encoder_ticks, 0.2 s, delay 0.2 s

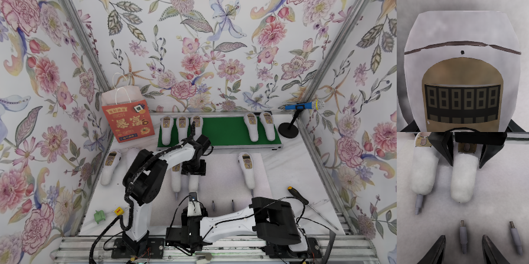R joints 89 119 78 -42 53 82, 142 83 48, 80 4 -60, 6 -100 2, 45. L joints -36 114 80 -52 -2 -32, 314 87 26, 7 -2 -100, -6 -100 1, 64. Camera -136 62 875, 64 1 -76, 0 -100 -1
3058,3407,2931,1569,2653,2977,45,1641,3350,2963,1455,2029,1689,64

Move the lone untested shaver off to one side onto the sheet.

3058,3407,2931,1569,2653,2976,45,1640,3350,2969,1441,2016,1610,34
